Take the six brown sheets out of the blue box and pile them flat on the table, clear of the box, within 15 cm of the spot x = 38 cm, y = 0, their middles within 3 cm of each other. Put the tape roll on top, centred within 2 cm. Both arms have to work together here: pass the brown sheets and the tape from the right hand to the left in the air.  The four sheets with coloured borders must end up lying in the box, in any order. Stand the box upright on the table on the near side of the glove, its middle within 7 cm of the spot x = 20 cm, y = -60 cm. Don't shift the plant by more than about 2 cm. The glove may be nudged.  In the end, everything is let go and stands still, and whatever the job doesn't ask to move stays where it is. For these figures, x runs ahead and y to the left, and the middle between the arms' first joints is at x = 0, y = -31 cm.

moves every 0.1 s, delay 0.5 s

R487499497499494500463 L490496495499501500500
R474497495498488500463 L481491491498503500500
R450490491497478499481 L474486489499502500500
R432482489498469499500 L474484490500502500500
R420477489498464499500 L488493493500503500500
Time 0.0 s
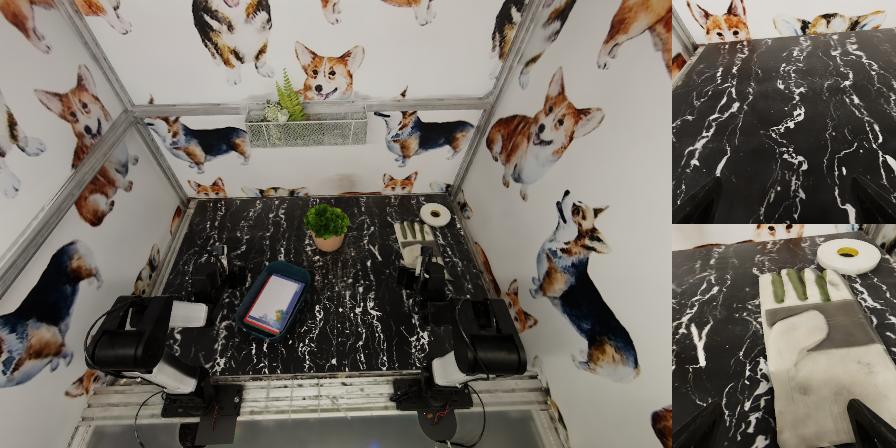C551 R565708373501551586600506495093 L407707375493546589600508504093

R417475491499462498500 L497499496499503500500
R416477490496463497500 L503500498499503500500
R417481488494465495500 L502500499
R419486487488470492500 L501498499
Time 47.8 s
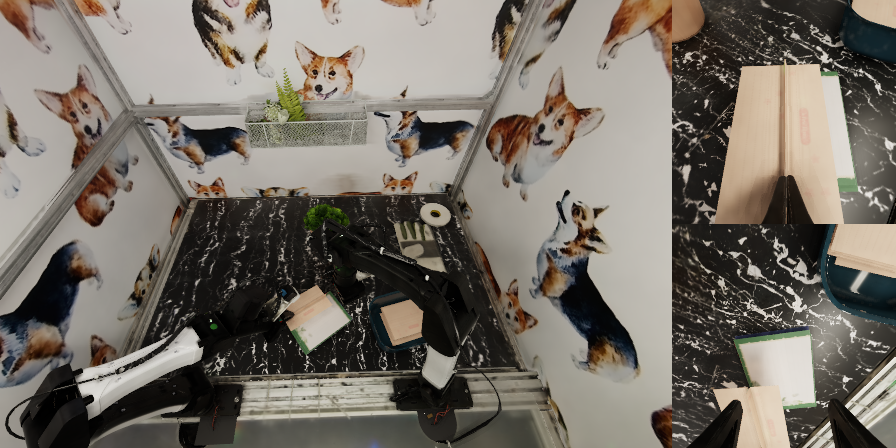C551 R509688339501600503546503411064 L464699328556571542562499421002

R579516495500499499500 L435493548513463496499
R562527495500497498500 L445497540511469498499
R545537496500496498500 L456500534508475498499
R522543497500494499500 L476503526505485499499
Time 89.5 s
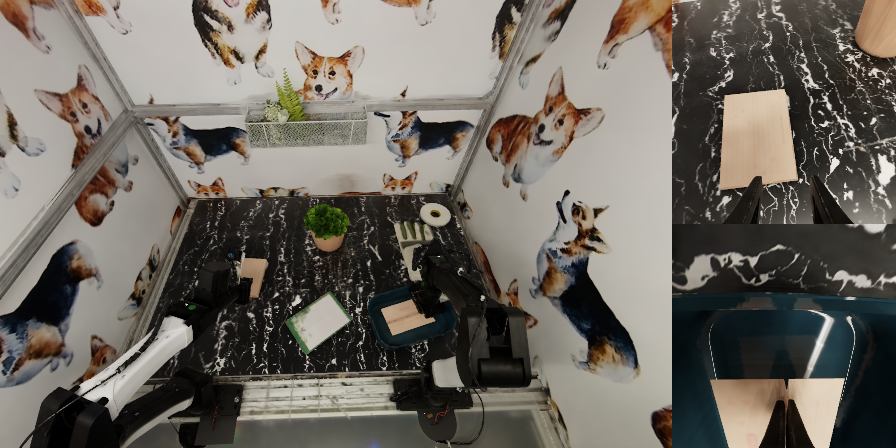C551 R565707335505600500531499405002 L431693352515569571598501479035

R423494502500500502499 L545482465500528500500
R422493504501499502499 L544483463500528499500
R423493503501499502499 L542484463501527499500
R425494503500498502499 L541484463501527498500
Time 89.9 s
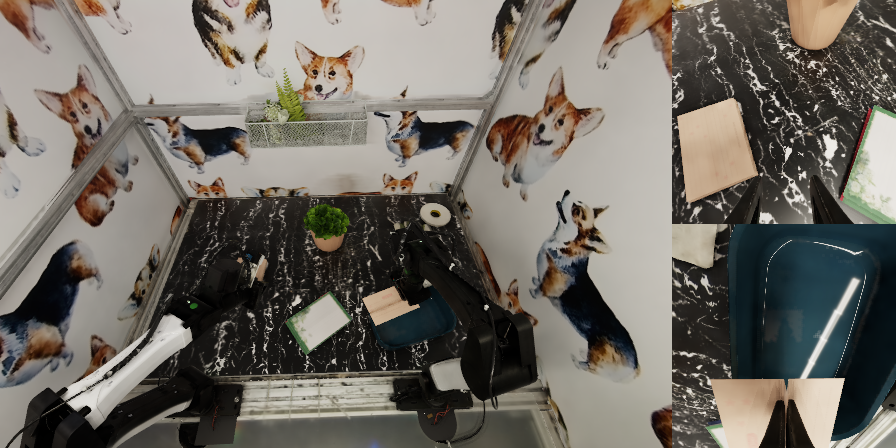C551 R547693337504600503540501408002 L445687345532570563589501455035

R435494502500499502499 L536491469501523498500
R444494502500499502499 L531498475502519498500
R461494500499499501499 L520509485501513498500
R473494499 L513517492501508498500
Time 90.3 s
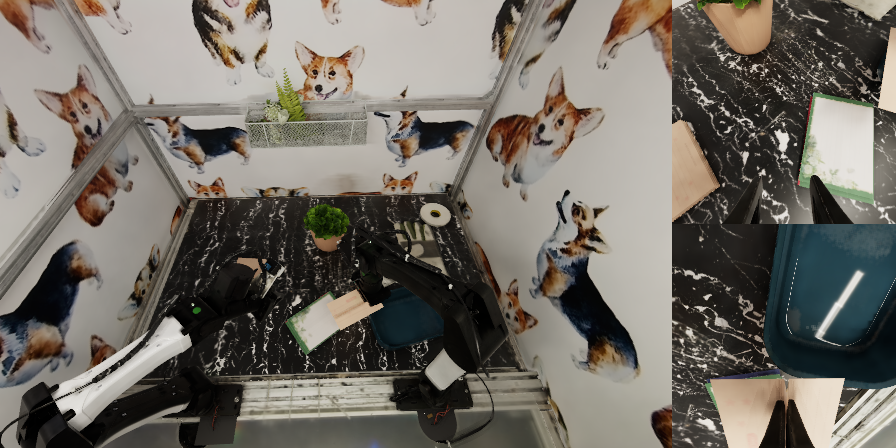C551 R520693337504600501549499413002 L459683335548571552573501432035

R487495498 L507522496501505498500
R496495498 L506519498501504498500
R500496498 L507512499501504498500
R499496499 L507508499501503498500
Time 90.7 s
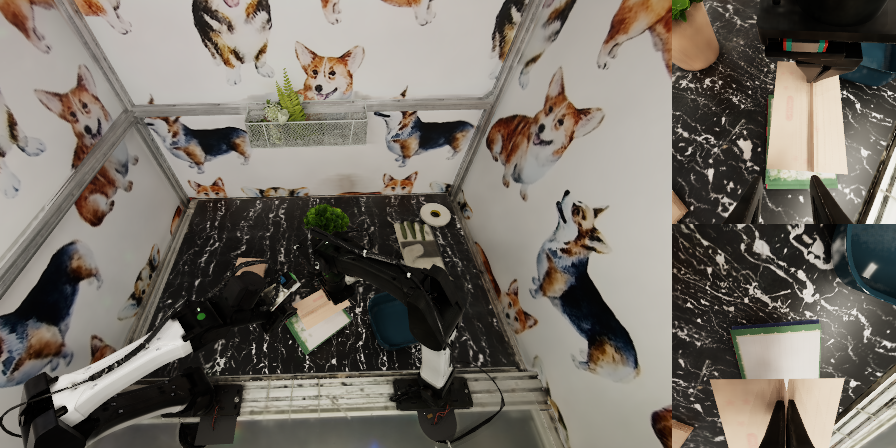C551 R497693338503600503554501416002 L469682326558571541557500418035

R499496499 L507503499501503497500
R498496500 L506501498501503498500
R498496499 L506499498501503498500
R499498499 L506499498501503498500
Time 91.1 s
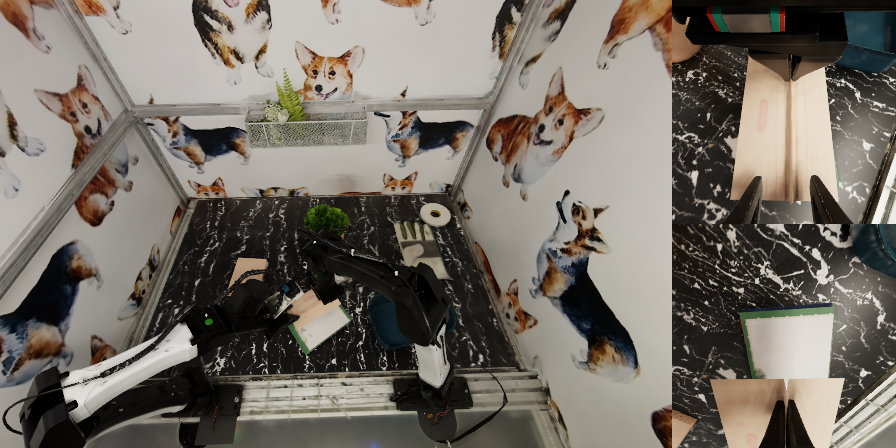C551 R493693338503600502555500416002 L469690325558572538555500416035

L505499498501503498500
L505500498501503499500
L504500498
L503500498
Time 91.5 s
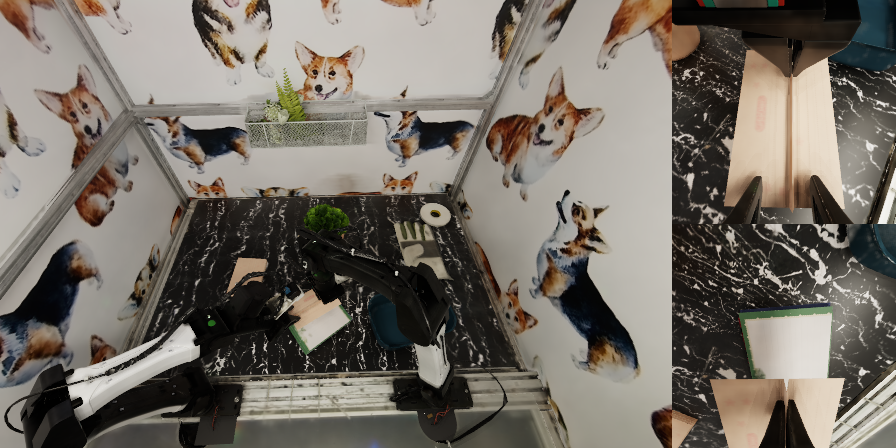C551 R493692338503600502554500416002 L469692325558571538555500416035

L502500499
hold
hold
hold
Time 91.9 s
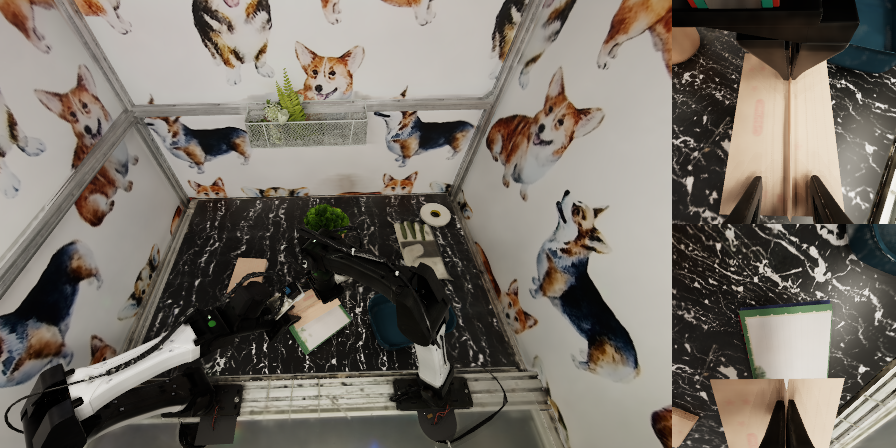C551 R492692338503600502554500416002 L470692325560571538554500416035

hold
L499500500499500500465
L499500500499500500465
L499500500500500500486
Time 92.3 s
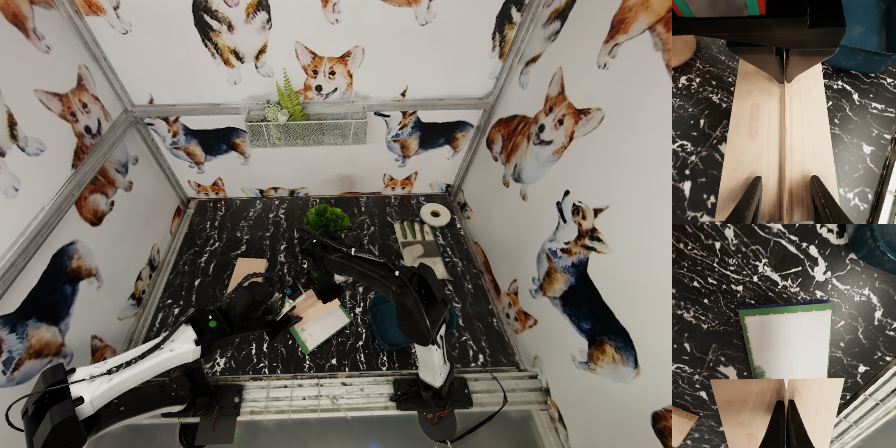C551 R492692338503600501554500416002 L471692325560570538553501415035

hold
hold
hold
hold
hold
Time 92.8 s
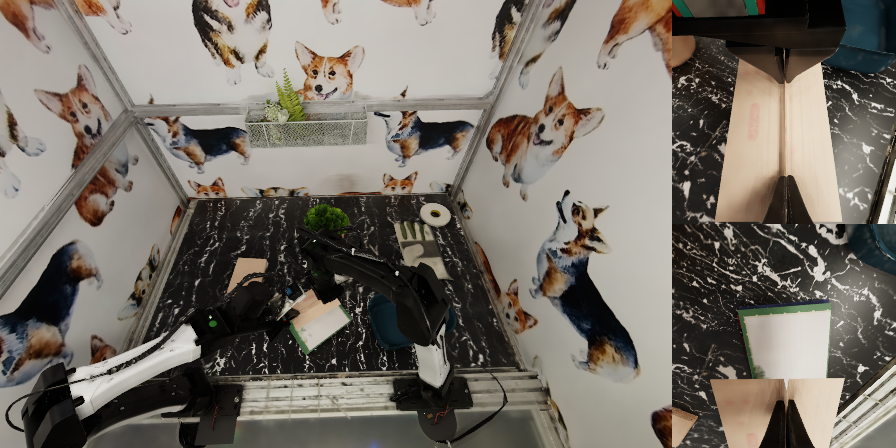C551 R492692338503600501554500416002 L471692325561570538552500415002

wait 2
R501499500501499500540 L500501499
R501499500500499499540 L500502500
R504489503501497499540 L500503501
R507478506502496499526 L500503502
R522480525504490497518 L492503512501493498499
R538486542506484495506 L483503522502487497499
R555497557507481493500 L465503540504475496499
R561501561508479491500 L451502552505466495499
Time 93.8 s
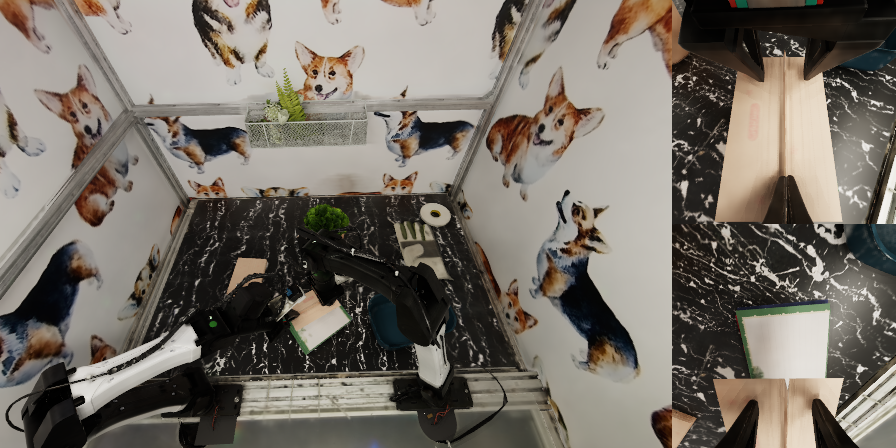C551 R493692337503600501554499416044 L471692324561571537552500414002

R559503561509476491500 L439503560507459495499
R556503562510474492500 L432503561508456495499
R555502564512472492500 L427504556508455495499
R555503566513472491500 L424503552509455496499
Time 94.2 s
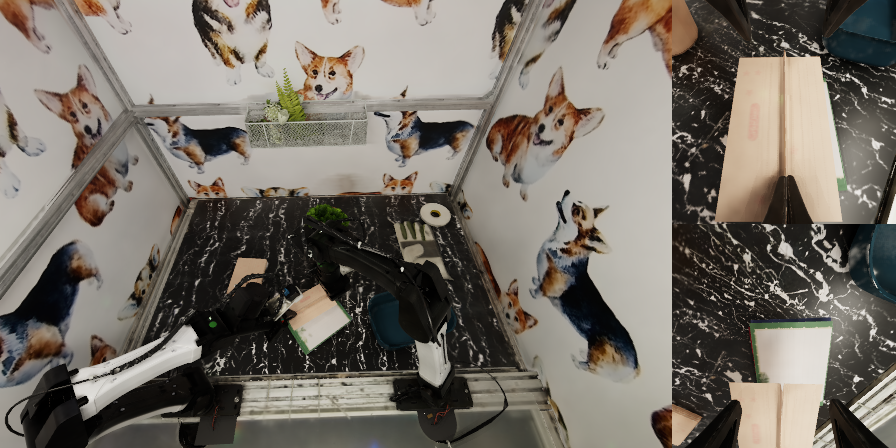C551 R499689345504600503559500419066 L467695327558571540556500417002

R555503567515470491500 L429505543507459497499
R553502569516469490500 L434506535505463499499
R554502570517468490500 L455509524499474500499
R553500572518468491500 L471511516494483500499
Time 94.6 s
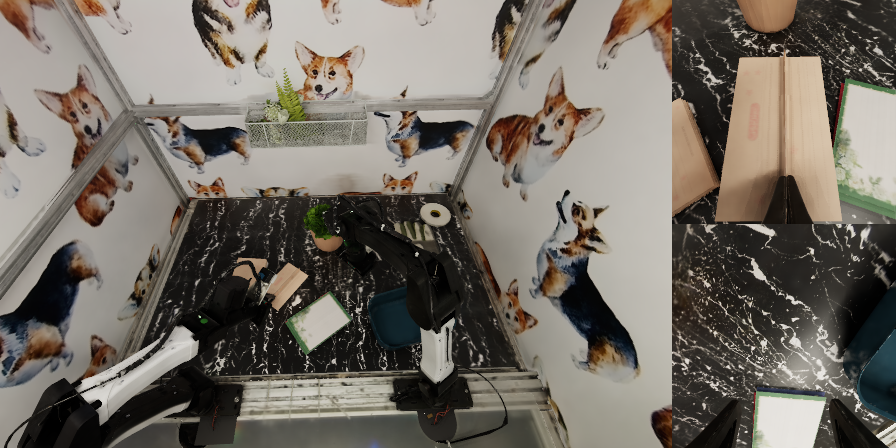C551 R519691363511599509571499429066 L448699342540568562584500445002

R553501572518469492500 L486505511496490500499
R552502572518469493500 L492494512500493500499
R550504572518469495500 L494490510502495500499
R549503572518469497500 L494491508502495500499
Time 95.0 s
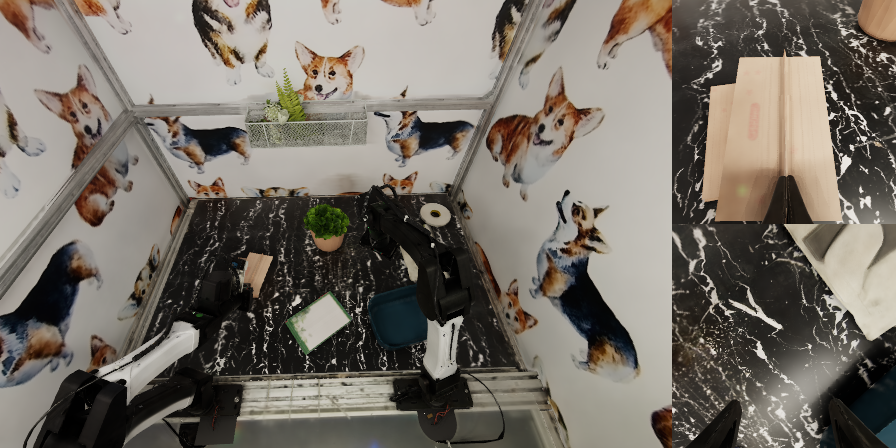C551 R538694381514597522585500447066 L427705353513567573598501481002

R548500574519470498500 L494493507502495500499
R548494577520470499500 L494493507501495500499
R548491577521471499500 L494493507501495500499
R548491574521472500500 L495494506501496500499
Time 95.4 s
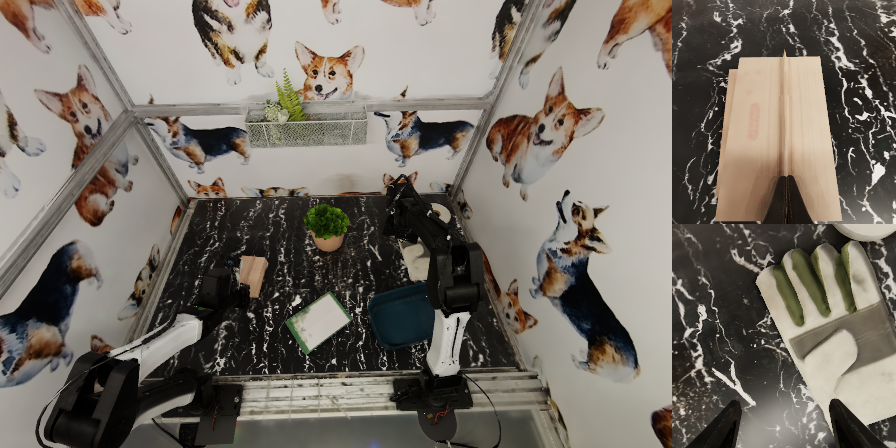C551 R557696399513592537595500469066 L423708355508571570599501489002

R538500565518477500500 L496497503501497500499
R527509556515482500500 L497501500
R510511541511487500500 L498501500
R499510530508491500500
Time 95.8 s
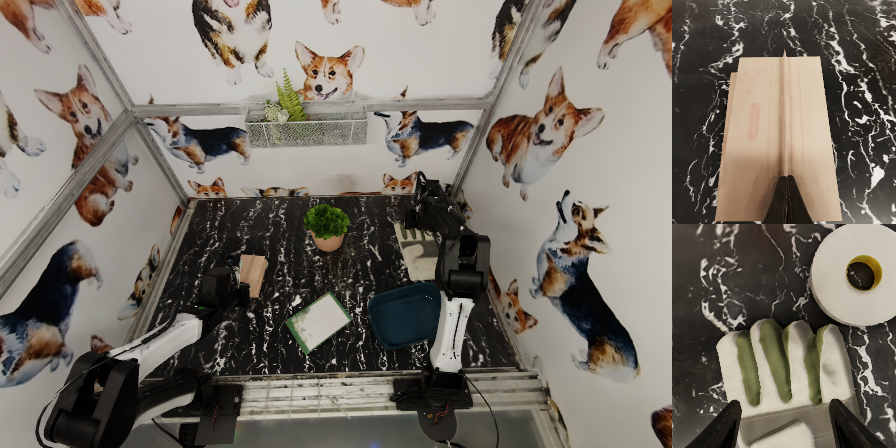C551 R577703417504588548599501490066 L423708356507571570599501490002

R494499521507493500500
R494489518508495499500
R494485515508495499500
R494486514508495500500
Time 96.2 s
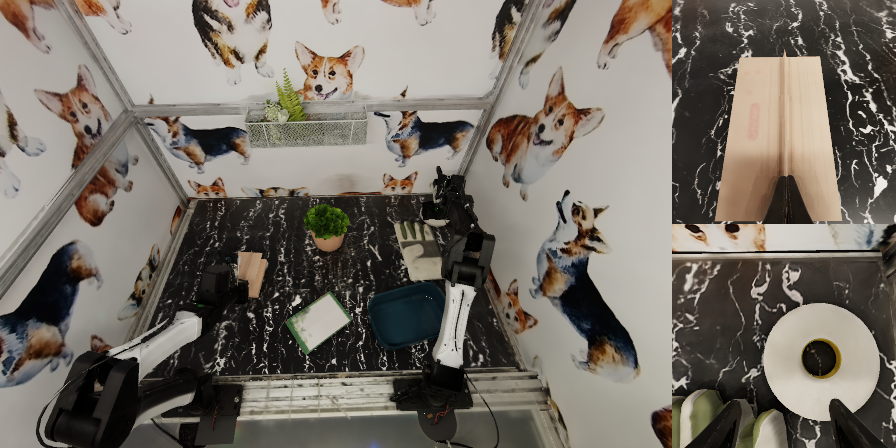C551 R593708434496582557600502505066 L422706357505570571600501493002

R494486514508496500500
R494486514507496500500
R495487512507497499500
R496490510505497499500
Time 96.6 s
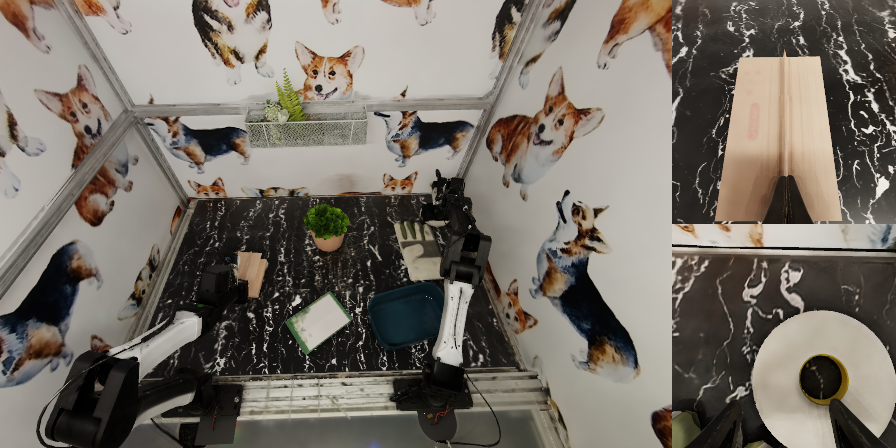C551 R594712437494582557600502508066 L422706357505570571600501493002

R497496505503498500500
R499498501
R501500500
R502501499
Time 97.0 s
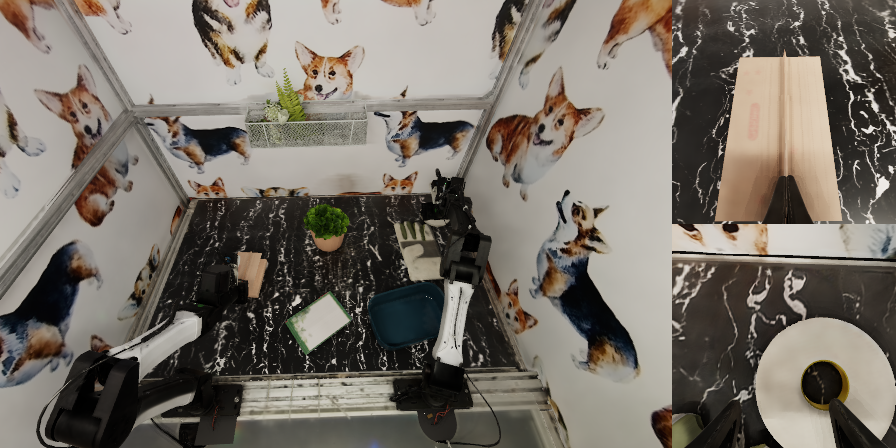C551 R593711439492580560599502510066 L422706357505570571600501493002

R502501499
R502501499
R502501499
R502501499
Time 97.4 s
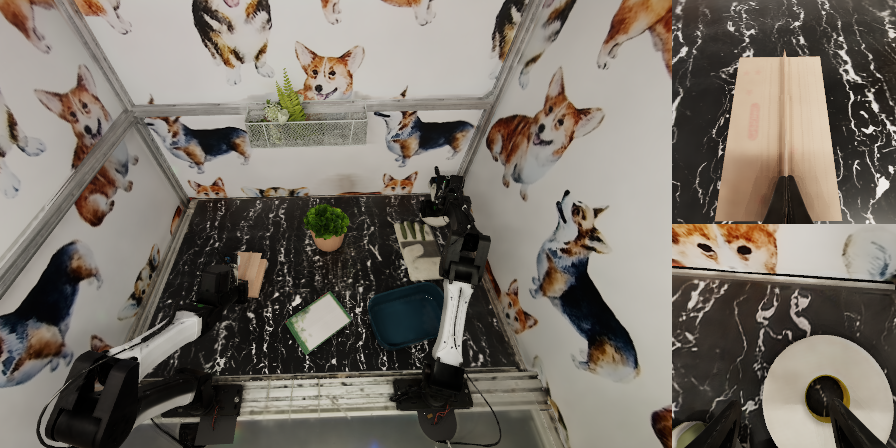C551 R592709441491577563599501513066 L422706357504570571600501493002

R501501499
hold
R500509501 L501506501
R499516504 L501511502502500500499
R499522506 L501516501
R499526507 L500518499501500500499
R499523507 L501511501
R499517508 L501503502
R498507507 L501499502
R498502506
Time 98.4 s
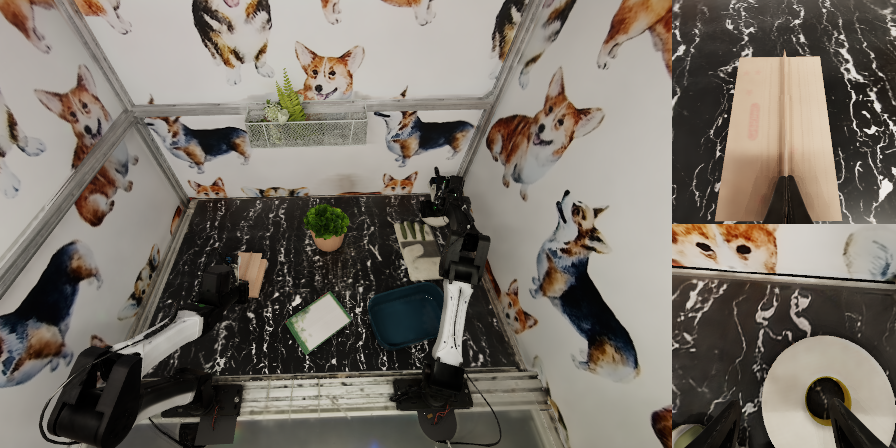C551 R592710441491577563599501513066 L422709357504570571600501493002

R498501504
R497501503 L500502498
R497502503 L500502498
R497502502
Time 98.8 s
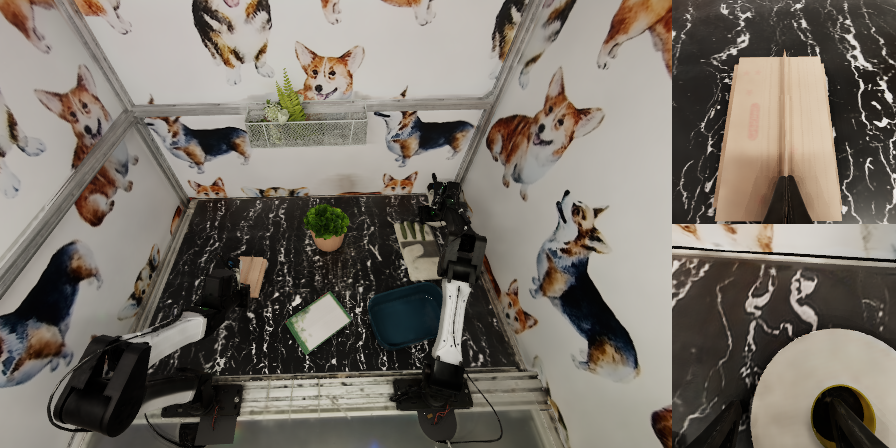C551 R592718442491578562599502513066 L422712357504570571600501493002

R498503502
R499502501
hold
hold
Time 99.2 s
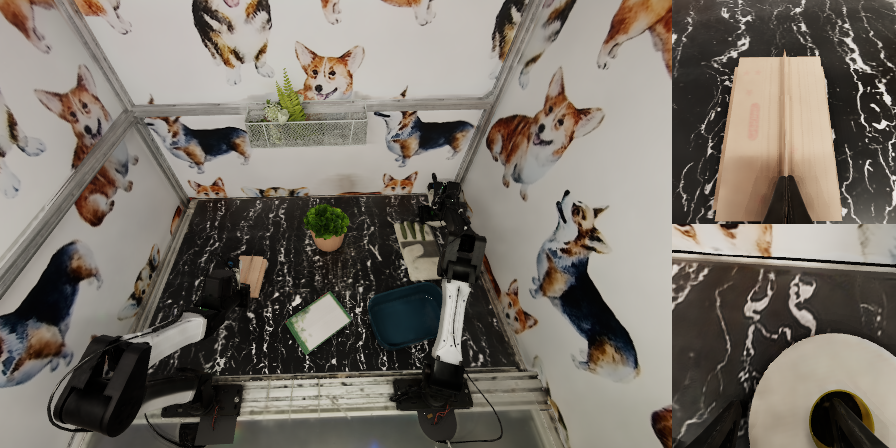C551 R592718443491578562599501513066 L422712357505570572600501493002

hold
hold
hold
R501500500500501500460 L500500499499500500540
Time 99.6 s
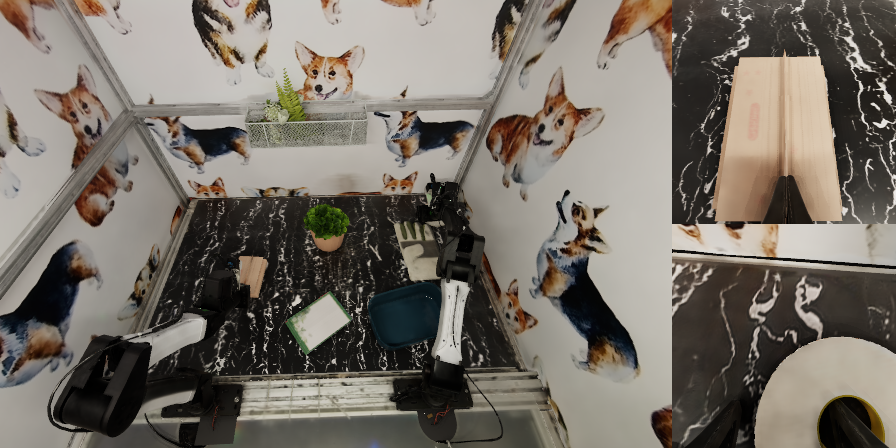C551 R591718443490577563599501514066 L422713357505569572600501493002

R501500500500500500460 L499500499498500500540
R500501498499500500460 L499496497497500501540
R499505495497500501460 L500491495496500501520
R499492494497500501460 L503477494497503500512
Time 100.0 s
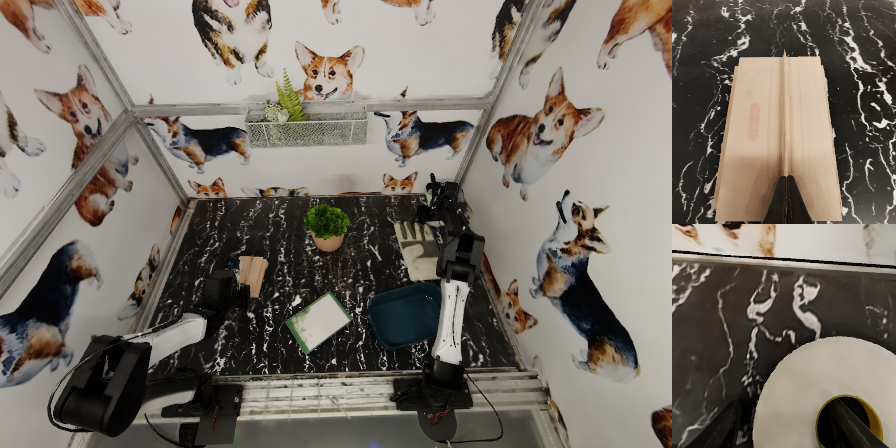C551 R591718443491577563599501513066 L422713357505569572600501493002

R499479494498500501460 L505465495498505500500
R488464484499497500490 L515459496499516499500
R477451476502495499490 L524460495498526499500
R458450458503491499490 L530473495496534499500
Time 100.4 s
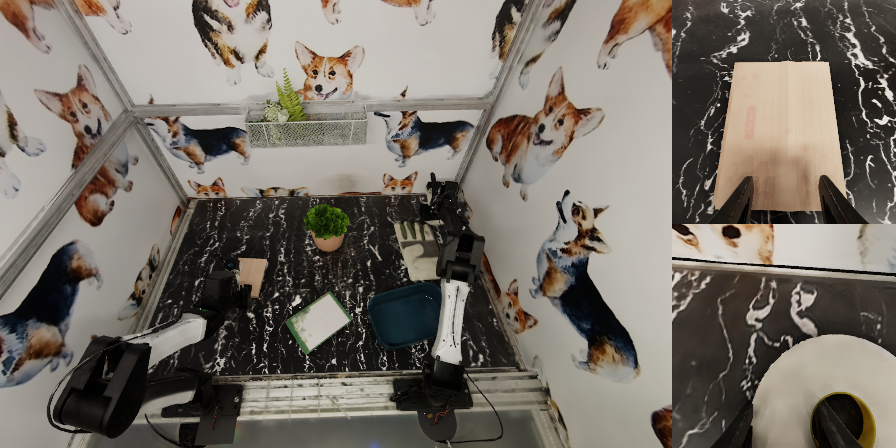C551 R592718444492576564599500513044 L422713356504570571600501493048

R443446452507488499490 L532483496495538499500
R435451450509485499490 L534490496495540498500
R434459451510484499490 L535492496496541498500
R437467450509485499490 L536490495497541497500
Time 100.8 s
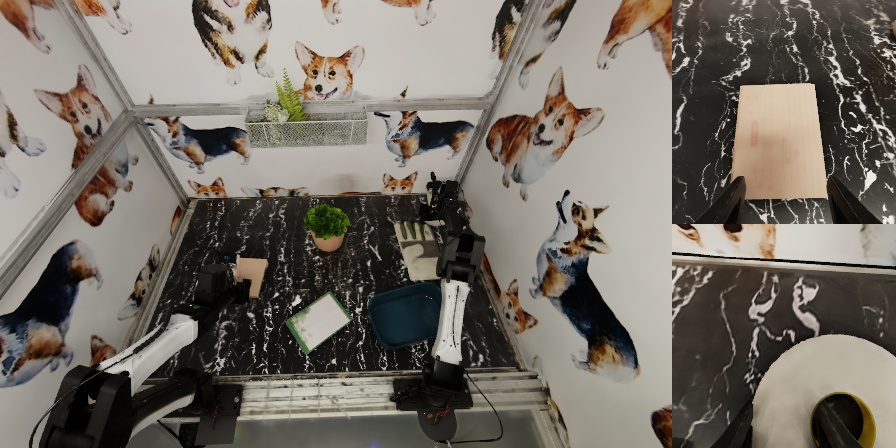C551 R591717441491579561599502513044 L423701356509568573599501487060

R439471447508485500490 L536487495498541497500
R439471446508485500490 L535486494497541496500
R439471445508485500490 L534487493497541496500
R439473444507484501490 L533488491496541496500
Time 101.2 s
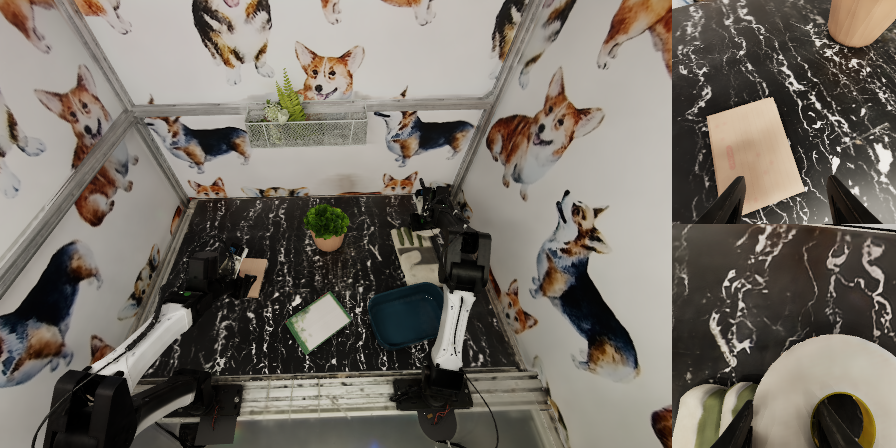C551 R573710422485581556597503522044 L430695357531570564590499457060

R440476442506483501490 L532489488496540496500
R443479440505483501490 L532488486495540496500
R444482438504483501490 L532488484494540496500
R445483437504482501490 L533487482493541495500
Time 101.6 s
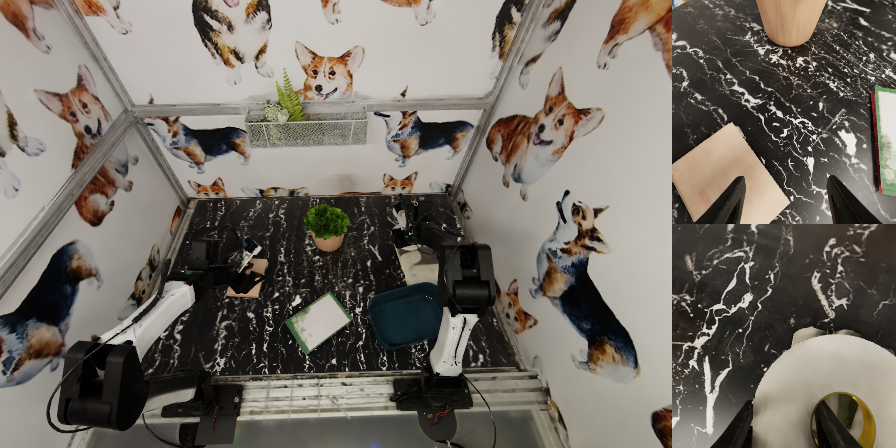C551 R553706402477581554593503536044 L439691359552571547568497427060

R447485437503482501490 L533488479492541495500
R448487435502482501490 L532488478491540496500
R450489434501482500490 L531487477490538496500
R451490432500481500490 L534488473490535498500
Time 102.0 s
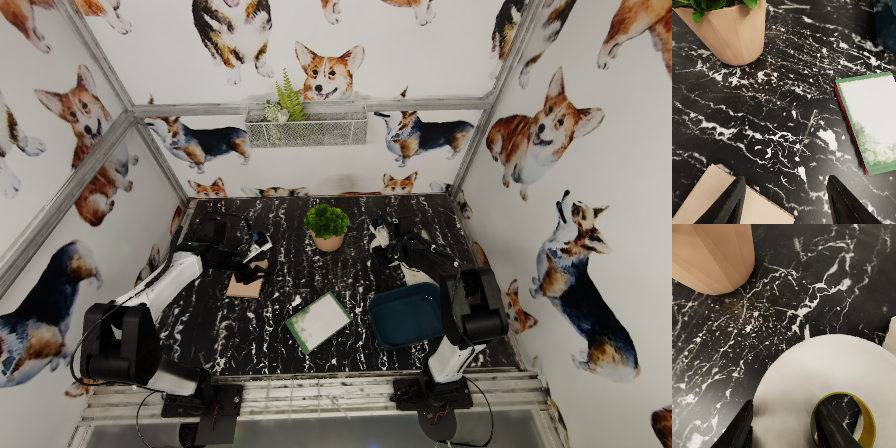C551 R532702382466580550584502554044 L446688361565572524539496408060

R453491433499481500490 L537490469490531500500
R454492434499481499490 L537494463490521502500
R455493434499481499490 L533498462491512504500
R460493440500483499490 L527502461492504506500
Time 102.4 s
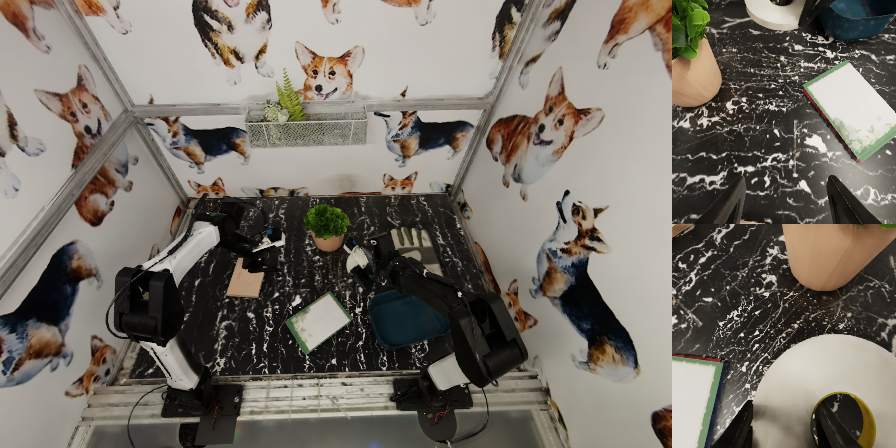C551 R512698361454577543569501572044 L455685364568574498501496400060

R464490449501485500490 L524502464494500506500
R473488467502490501490 L522498467496499506500
R480489479501493501490 L521494473498499504500
R491493491 L516495478498499503500
